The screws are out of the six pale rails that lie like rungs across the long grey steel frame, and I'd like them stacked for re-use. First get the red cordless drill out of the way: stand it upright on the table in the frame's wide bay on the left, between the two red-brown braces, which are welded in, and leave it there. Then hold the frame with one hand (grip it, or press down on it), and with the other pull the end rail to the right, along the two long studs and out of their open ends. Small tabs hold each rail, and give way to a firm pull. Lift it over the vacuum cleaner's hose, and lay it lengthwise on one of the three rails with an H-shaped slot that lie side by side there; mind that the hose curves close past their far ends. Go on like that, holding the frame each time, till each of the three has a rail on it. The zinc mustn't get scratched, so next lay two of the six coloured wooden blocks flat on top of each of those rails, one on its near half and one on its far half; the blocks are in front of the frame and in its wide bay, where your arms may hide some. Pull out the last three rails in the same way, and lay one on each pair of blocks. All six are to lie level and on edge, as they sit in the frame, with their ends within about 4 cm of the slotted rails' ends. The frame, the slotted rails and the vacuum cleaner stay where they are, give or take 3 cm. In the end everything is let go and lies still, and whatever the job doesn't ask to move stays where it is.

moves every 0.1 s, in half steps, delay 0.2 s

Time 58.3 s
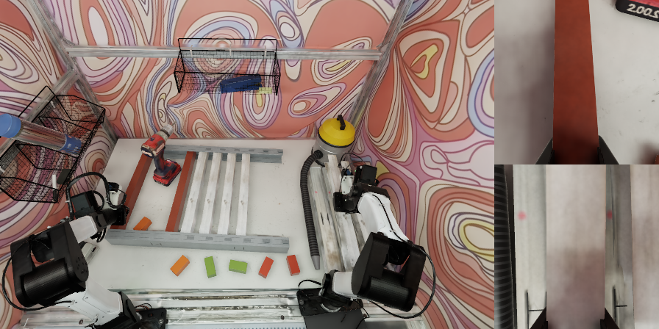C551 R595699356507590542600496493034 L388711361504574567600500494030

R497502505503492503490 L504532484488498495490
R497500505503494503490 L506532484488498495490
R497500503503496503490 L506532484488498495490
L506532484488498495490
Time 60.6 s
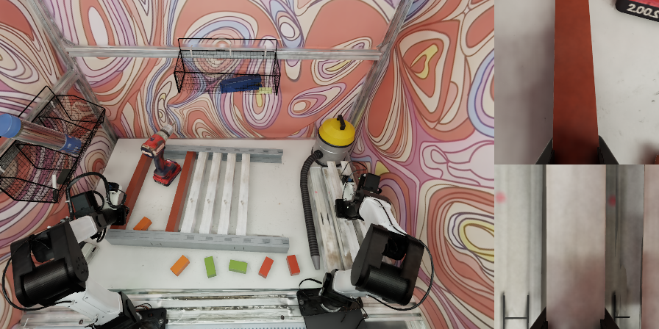C551 R595706355503591542600498498040 L388711361504574567600500494030

R500508492 L506532484488498495490
R500504494 L504532484488498495490
R492482473490500503500 L506532484488498495490
R484458455483500505500 L506532484488498495490
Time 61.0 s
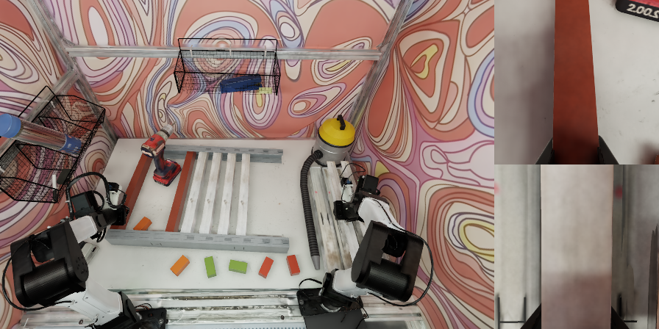C551 R595708355502592540600499498045 L388711361504574567600500494030

R489412457489500503500 L506532484488498495490
R498368473500500500500 L506532484488498495490
R476376497507510496518 L506532484488498495490
R444406508506520498518 L506532484488498495490
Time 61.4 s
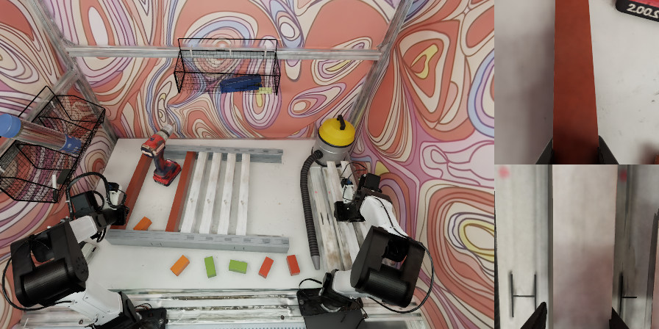C551 R594702351501593536600500498045 L388711361504574567600500494030

R390456523501520502510 L504532484488498495490
R362482540501522504500 L504532484488498495490
R352492551504522505500 L506532484488498495490
R353496559506524505500 L506532484488498495490
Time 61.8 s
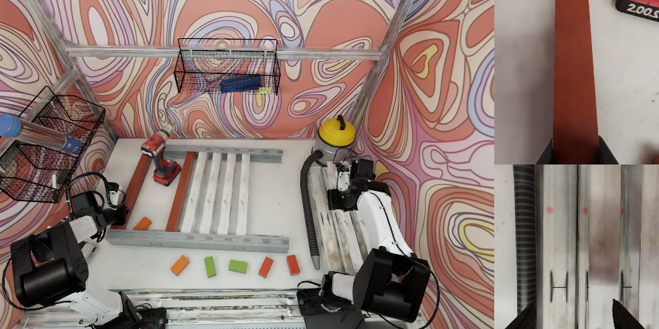C551 R578689356502592540600498499062 L388711361504574567600500494030

R355498567509524503500 L506532484488498495490
R352498570511522503500 L506532484488498495490
R350502570513520502500 L504532484488498495490
R350504570512520505500 L504532484488498495490
